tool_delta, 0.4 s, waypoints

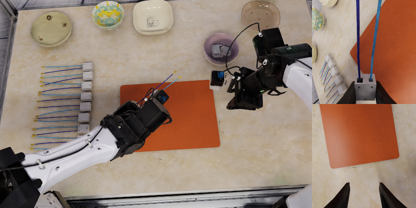R 189 741 309, -42 91 1, 11 4 99, 49. L -95 771 288, -10 74 66, 62 56 -54, 24. Camera 853, -3 93 37, 100 4 0

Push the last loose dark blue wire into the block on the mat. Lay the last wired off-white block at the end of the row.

R499504501497500497501 L464493476486489434476
